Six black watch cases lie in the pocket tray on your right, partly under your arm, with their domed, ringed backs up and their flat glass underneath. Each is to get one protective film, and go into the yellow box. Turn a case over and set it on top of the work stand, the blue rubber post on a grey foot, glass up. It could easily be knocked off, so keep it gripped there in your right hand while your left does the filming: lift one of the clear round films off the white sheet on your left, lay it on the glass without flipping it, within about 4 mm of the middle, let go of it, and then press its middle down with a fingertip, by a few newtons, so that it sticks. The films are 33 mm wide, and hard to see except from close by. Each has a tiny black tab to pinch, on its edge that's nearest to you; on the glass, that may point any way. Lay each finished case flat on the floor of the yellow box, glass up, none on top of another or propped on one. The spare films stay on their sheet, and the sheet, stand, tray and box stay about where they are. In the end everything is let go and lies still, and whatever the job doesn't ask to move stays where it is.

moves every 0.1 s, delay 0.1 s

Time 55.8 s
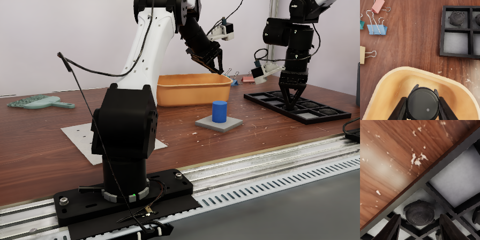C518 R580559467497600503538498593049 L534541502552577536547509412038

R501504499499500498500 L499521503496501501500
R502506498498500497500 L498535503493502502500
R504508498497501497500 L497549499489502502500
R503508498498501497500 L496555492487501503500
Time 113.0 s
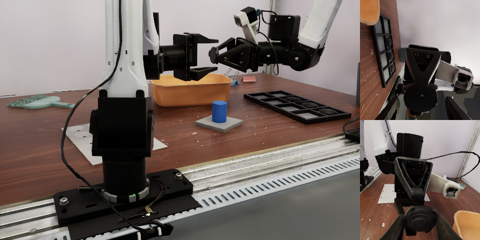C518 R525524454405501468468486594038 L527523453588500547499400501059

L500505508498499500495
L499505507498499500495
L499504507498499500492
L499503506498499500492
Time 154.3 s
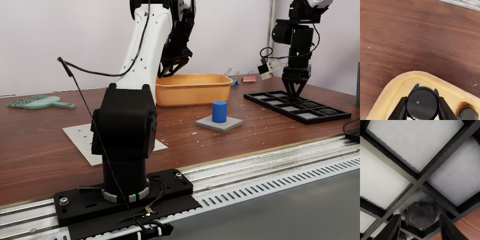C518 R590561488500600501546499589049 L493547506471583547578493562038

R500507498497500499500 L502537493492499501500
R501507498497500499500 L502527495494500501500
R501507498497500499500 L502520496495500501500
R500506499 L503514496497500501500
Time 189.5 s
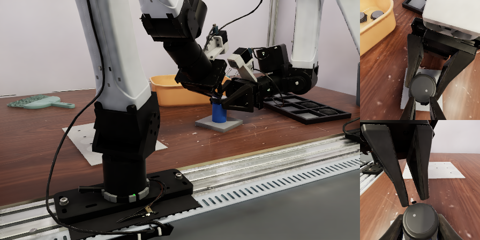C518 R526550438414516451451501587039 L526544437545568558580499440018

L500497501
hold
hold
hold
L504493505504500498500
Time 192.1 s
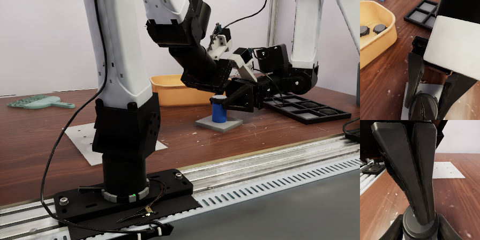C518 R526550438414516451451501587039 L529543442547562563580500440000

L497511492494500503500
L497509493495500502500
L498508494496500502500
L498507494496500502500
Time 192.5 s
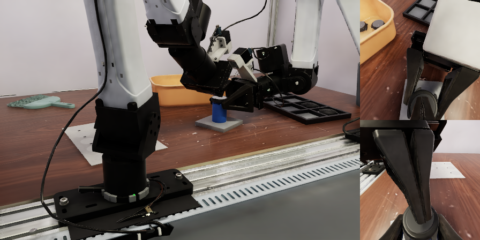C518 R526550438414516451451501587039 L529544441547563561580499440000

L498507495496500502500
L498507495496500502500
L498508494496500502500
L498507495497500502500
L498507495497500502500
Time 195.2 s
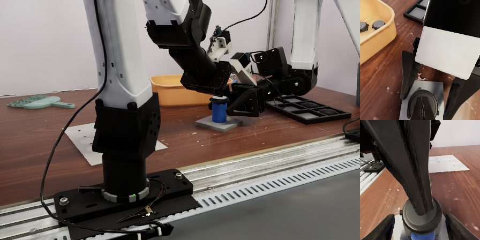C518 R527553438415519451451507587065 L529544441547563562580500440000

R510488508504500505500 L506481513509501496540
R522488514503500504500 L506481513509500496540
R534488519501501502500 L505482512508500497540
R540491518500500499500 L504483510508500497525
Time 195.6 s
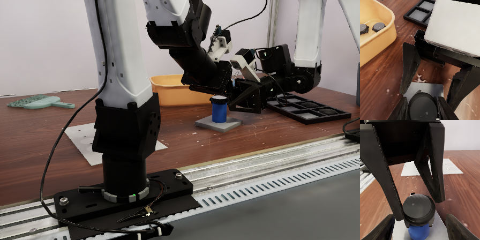C518 R530550442413517454453502588065 L530544442548561563580500440043

R535496510498498497500 L503486508506500498516
R532499505495502492500 L501489505501501501500
R531505502492506486500 L500492501496502505500
R533507501489510482500 L498495498491504509500
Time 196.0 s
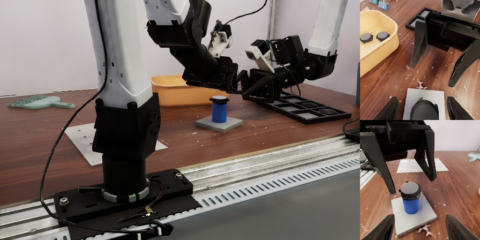C518 R540546449411519459459501591065 L531540444549558566580501440063

R532509505489514480500 L496502492486505513500
R532514506487516477500 L494510487482505515500
R532518505485517476500 L492516483480505517500
R533517505485517475500 L490519481478505518500
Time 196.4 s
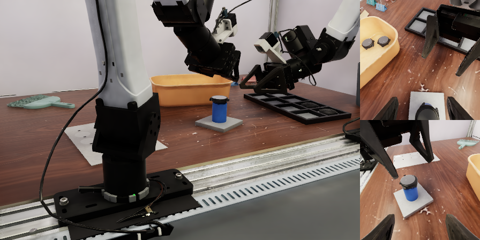C518 R548544453409530471473510596065 L532535446546565560577504437063

R532516505486518476500 L489519480478505518500
R532512506486518476500 L489516480479504517500
R531509508487518477500 L489516479481504517500
R531508509487518477500 L489518480484503514500
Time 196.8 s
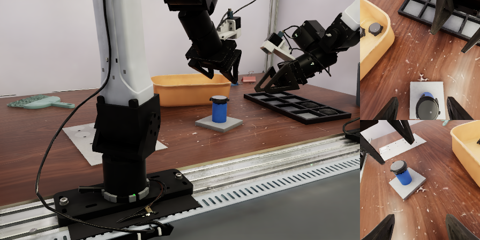C518 R557546456412546485495522597065 L531536445540579547574503433063

R532508508487518478500 L490521482486502511500
R532508507487518478494 L491523484488501509500
R532507507487518478494 L492521487490501507500
R532505507487519478488 L494519490492500506500
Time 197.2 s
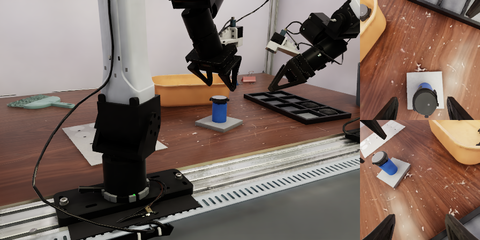C518 R565546461421561497518528594062 L530541442534586538572502431063

R532504507488519479488 L495517491493500505500
R533503506488520479489 L495519491492500506500
R533503506488520479495 L495521491492500506500
R533502507489520479500 L495517491493500505500
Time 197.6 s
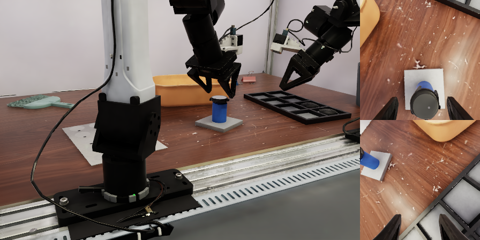C518 R574547465435576505540529587048 L529545442532588534572500431063

R534501508489520480500 L495510492494500504500
R534501508489520480500 L496506493496500503500
R534502507489520479500 L496505493496500503500
R534503506488520479500 L496505492496500503500
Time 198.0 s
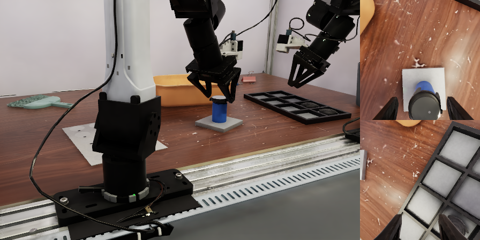C518 R582546469451587510561525575047 L529547442531589532572500431063

R534502506489521479500 L496505493496500503500
R533504505489521479500 L496505493496500503500
R530507504490521480500 L497503495497500503500
R523512501490519481500 L498502497
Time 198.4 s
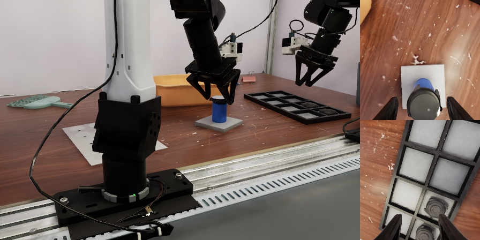C518 R590547473471595511578517561047 L528548440529591530572499431063

R516515498492517484500
R511514497493514487500
R507511497495512489500
R506507498496509492500
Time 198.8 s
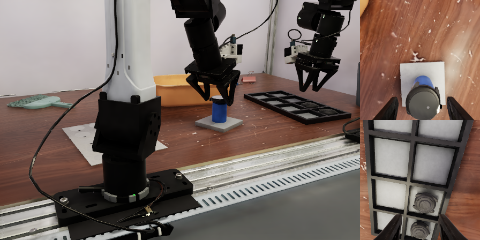C518 R594551473486599507588509548047 L528548440528592529572499431063

R504506498497507493500
R504506499498507494500
R503508499497507494500
R503509499497507494500
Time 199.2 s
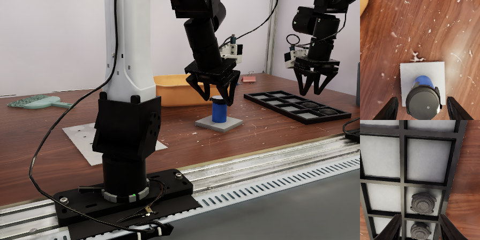C518 R595553473492600506591505542047 L528548440528592528572499431063

R503507499497505495500
R502504498498504496500
R502502498499502497500
R502501498499502497500
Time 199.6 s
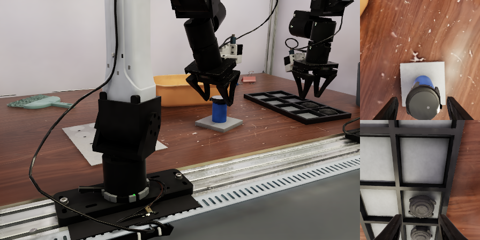C518 R595555473496600505593502538047 L528548440528592528572499431063

R502501498
R502501497
R502501497
R502500498
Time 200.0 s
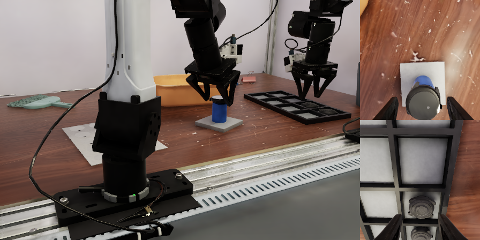C518 R595556473497600505593501537047 L528548440528592528572499431063

R501499499
hold
hold
hold
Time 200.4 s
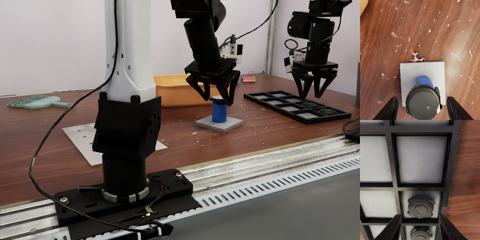C518 R596556473498600504593500536047 L528548440528592528572499431063

hold
hold
hold
L500500500500500499494
L500500500500500499494
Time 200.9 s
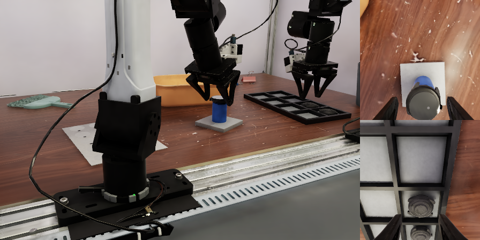C518 R596555473498600504593500536047 L528548440528592529572500431062

L500500500500500500488
L500500499500500500488
L500500499500500500488
L500500499500500500488
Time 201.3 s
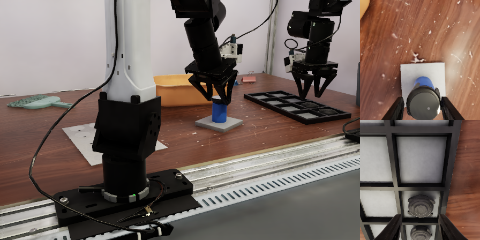C518 R596555473498600504593500536047 L528548440528591529572500431046

L500500499500500500488
L500500499500500500488
L500500499500500500488
L500500499500500500494
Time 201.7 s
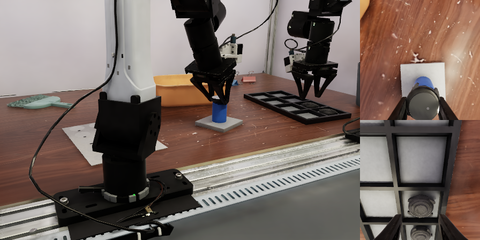C518 R596555473498600504593500536047 L528548440528591529572500431038

L500500499500500500494
R500504500500501501500 L500492500502500499494
R500508500500502501500 L500484501505500498504
R500512499500504501500 L498472509508499496500
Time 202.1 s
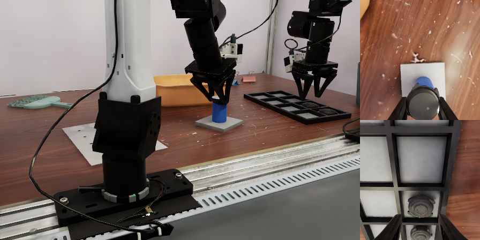C518 R596555473498600504593500536047 L528548440528591529572500431038

R501516498499505501500 L496461518512499494500
R501514497499504501500 L496467517510499495500
R501510498499503501500 L493476528507498496500
R501506499 L490486536505497498500
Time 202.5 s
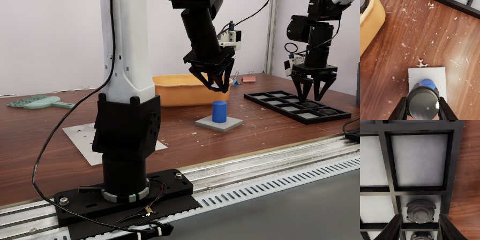C518 R596558473499600504594500534047 L528541443531588536573503431038

R501505498 L486492545503496499500
R502505497 L489499534501497499500
R502505497 L489501533500497499500
R501504497 L489500535501497499500
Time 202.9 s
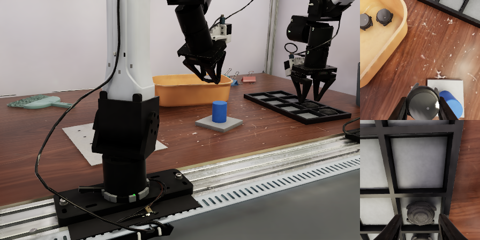C518 R596559474498600505594500533047 L524539455530587540576504435038

R500503498 L487498544501496499500
L488499534501497499500
L487500532500497500500
L487501533500497500500
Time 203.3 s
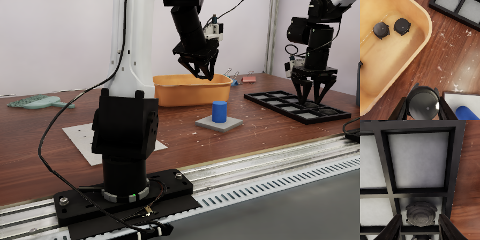C518 R596559473498600504594500533047 L521539467529586543578505438038

L485501541500496499500
L487503531499497499500
L486504530498497500500
L487503531498497500500
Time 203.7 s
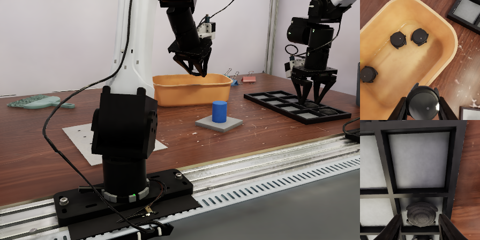C518 R596559473498600504595501533047 L517539478527585545581506441038

L485503540499496499500
L485504529498496499500
L484506528498496500500
L485506527497496500500
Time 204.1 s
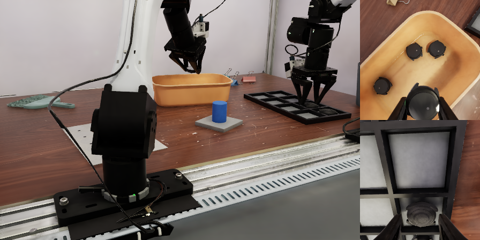C518 R596559473498600504595501533047 L514539490525585547583506444038

L486505531498496500500
L485506526497496500500
L487508515496497500500
L489507511496497500500
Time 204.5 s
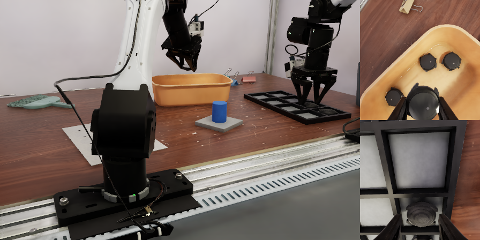C518 R596559473498600504595501533047 L511539500524584549584507447038

L490507509497498499500
L490506510497498499500
L490507509497497499500
L490507508497497500500
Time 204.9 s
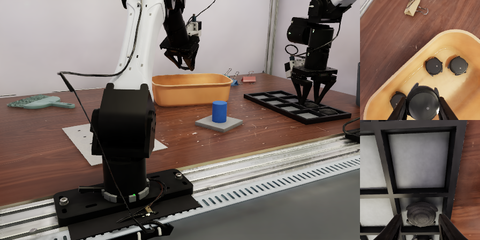C518 R596559473498600504595501533047 L510539504523584548585507448038

L491507507497498500500
L491507507497498500500
L490507507497497500500
L490508504497497499500
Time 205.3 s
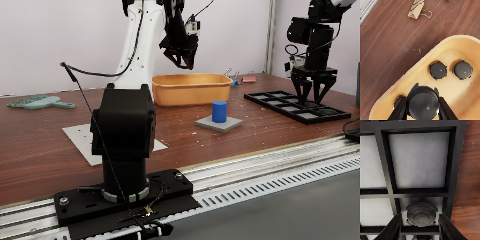C518 R596559473498600504595501533047 L509539507523584549585507448038

L491508501497498499500
L492508499497498499500
L493507500
L494507500
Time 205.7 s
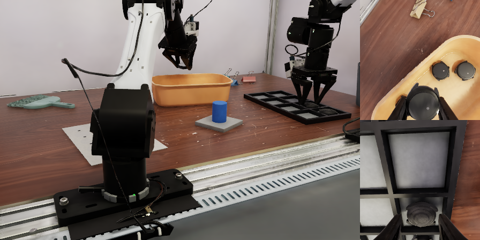C518 R596559473498600504595501533047 L509539508523585548585506449038

L494507500
L495506500
L497504500
L500501501
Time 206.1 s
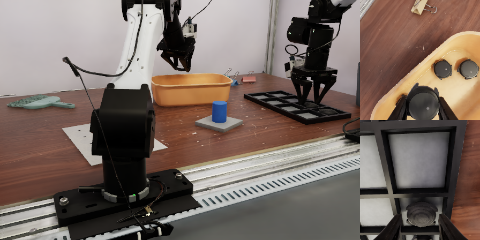C518 R596559473498600504595501533047 L507541508522585547586505449038

L501498501
L501498501
hold
hold
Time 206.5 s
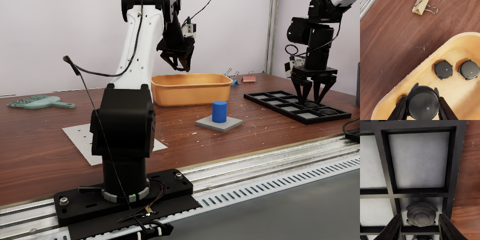C518 R596559473498600504595501533047 L507541508523585547586505450038

hold
R501502499499500499500 L501511499498500501500
R501504498 L501522499496501501500
R502506497497500498500 L501535498494501502500
R502506497497500498500 L501542497493501502500
R501506498497500498500 L501542496493501502500
R501505499498500498500 L501540495493501502500
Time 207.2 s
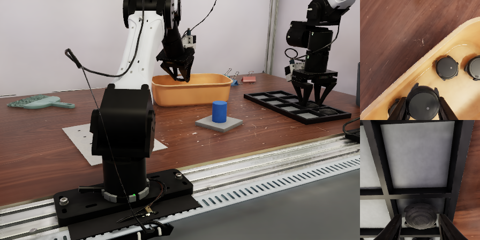C518 R596562472500600500595500533047 L507551507522588541586502450038

R501505500498500498500 L501534495494501501500
R501505499 L501529496495501501500
R500505499 L501522496497502501500
R501505499 L501517497497502501500
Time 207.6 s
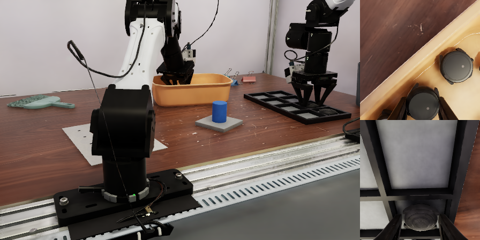C518 R596562471500600499595500533047 L507560506522591535586499450038

R501505498 L501512497
R501505498 L501510498
R501505498498500498494 L501510497498501501514
R501505498498500498494 L501510497499501501514
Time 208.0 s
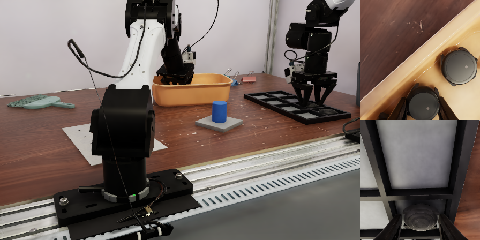C518 R596562471500600499595500533046 L507561506522591535586499450040

R501505498498500499488 L501510497499501501510
R501505498498500499488 L500509497
R501505498498500499488 L500509495
R501505498498500499494 L500509494497501501500
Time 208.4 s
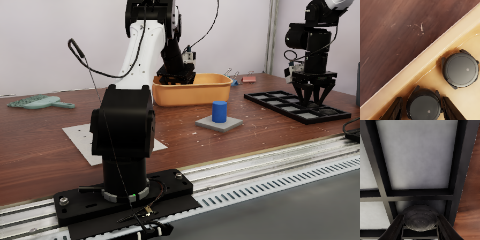C518 R596562472501600498595500532040 L507562507522591536586499449051

R501505498498500499494 L500509493497501501500
R500501500501500500494 L500499494498501501500
R500496501503500501504 L500490496500501501500
R499492503505500502500 L499475497503500500500
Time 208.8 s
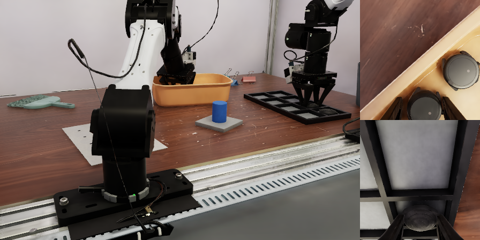C518 R596562472501600498595500532040 L507562507522590537586500449051

R498488505507500503500 L499461498505500500500
R497485507508500504500 L500447498508500499500
R496482509509500504500 L501432501511500498500
R496483508509500504500 L501421504514500497500
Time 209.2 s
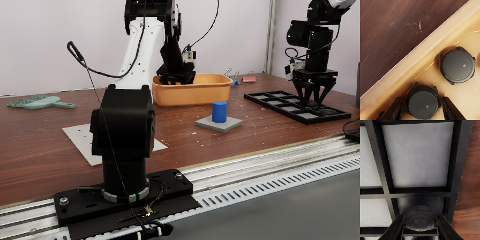C518 R596560472499600502595501532040 L507560505522591536586500449051

R497486507507500503500 L502429506514500497500
R494478507511499506500 L502440493509498490500
R491470509515498509500 L503452481503496483500
R481468505517493514500 L502459472500494477500
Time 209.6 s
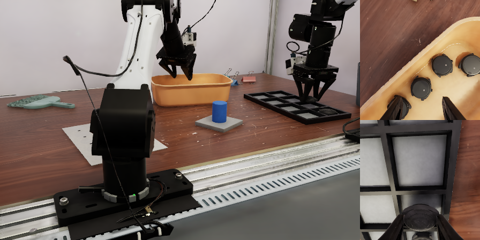C518 R595557473495600508595502533040 L508547504525587541586499449051

R472472502516488517500 L502457474500492473500
R465479497513483519500 L503455476501492472500
R462482495512481520500 L506454477502492471500
R460480497513480521500 L508456476501493471500
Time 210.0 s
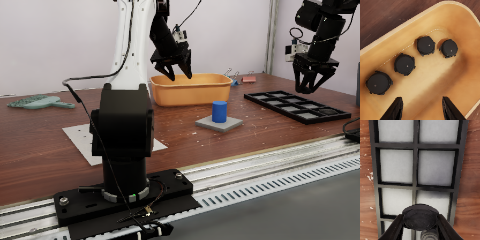C518 R590551472481596519591510541040 L507545492541584536587475458051

R457477498514479523500 L509457475501493470500
R456475498515479523500 L508457476501493470500
R455474498516479524500 L508458475501493470500
R455473497516479524500 L507457475501493471509
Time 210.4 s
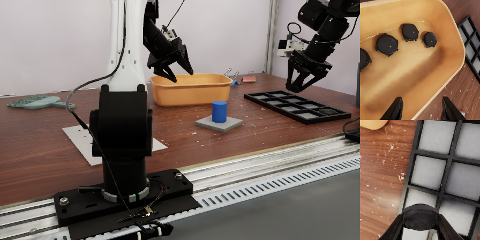C518 R581549469461589522579521557040 L508542481559574534581450469051

R455471498516479525500 L507457475501493471509
R454470498517478525500 L507457475501494471505
R454468498517478526500 L506457475501494471500
R454466496518478526500 L505458475500494471500
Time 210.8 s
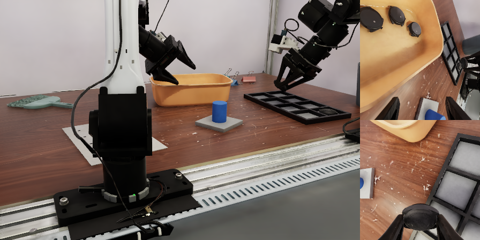C518 R571546466442579520563529572040 L509538470573559535567429481059

R454464496518478527500 L505459474500494471500
R454463495518478527500 L504459474500494471500
R455463495518478527500 L504459474501494471500
R455462494519478527500 L504459475501494471500
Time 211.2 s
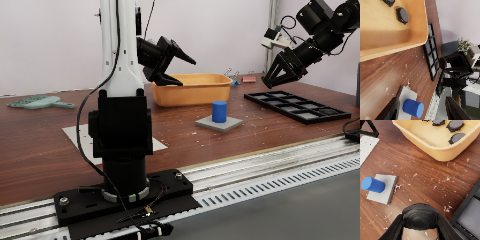C518 R560543463425564514543532584040 L510535459583542538547412494059

R456461494519478528500 L503459475502495471500
R456459493519478528500 L511459485503495472500
R457457492520478529500 L519460494504495473500
R458455491520478529500 L527460506506495476500
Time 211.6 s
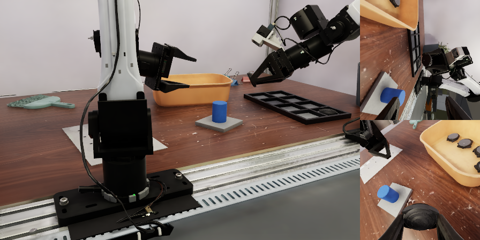C518 R550541461413548504522531593040 L512533450587522543521403507059

R459455490520478530500 L532461513507495478500
R461454489520478530500 L523467513507496484500
R463454488519479530500 L510468511508495490500
R472455491517484526500 L499467509510495495500
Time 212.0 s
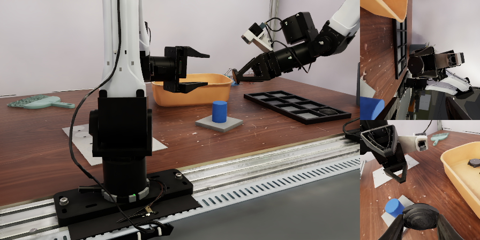C518 R539538458406531491499524597040 L521531451589508544503401510059

R475453493517486524500 L497473507509496497500
R477453494516487523500 L498479504508497498500
R478458493514487521500 L498481503507498499500
R481466493512489518500 L499484502507499500500
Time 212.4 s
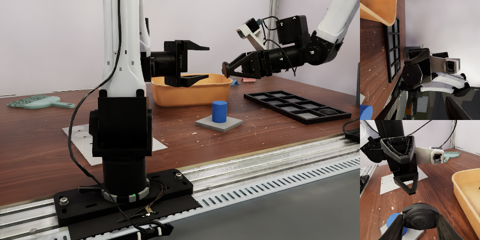C518 R532533457403518481484515598040 L521527452588503547500400507059

R487469494510491515500 L499488501505499500500
R488470494510492514500 L499492501504499500500
R489471495509493513500 L500496501
R488474494509493513500
